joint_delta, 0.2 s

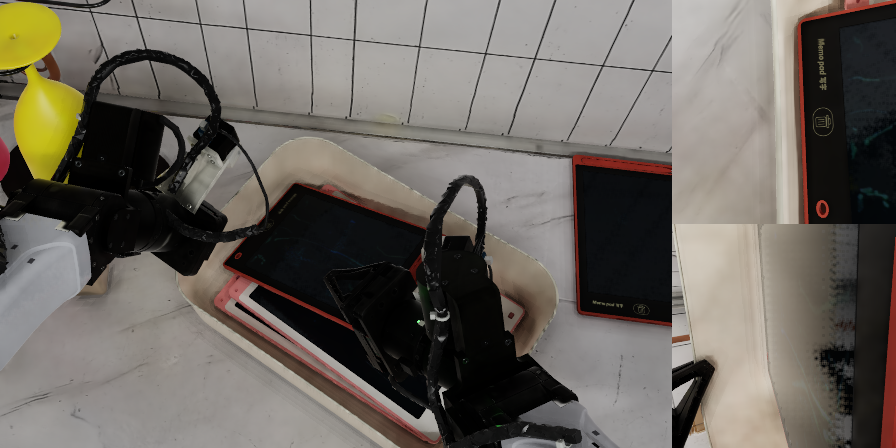R joints 31 124 82 10 -17 77, 474 48 81, 52 68 -52, -28 -44 -85, 45. L joints -7 126 100 -32 12 17, 541 207 76, 49 -29 -82, -48 -88 2, 3. Camera 160 24 766, 50 6 -86, 13 -99 1

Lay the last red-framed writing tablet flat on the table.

R465473548434459469499 L500500500500500500497
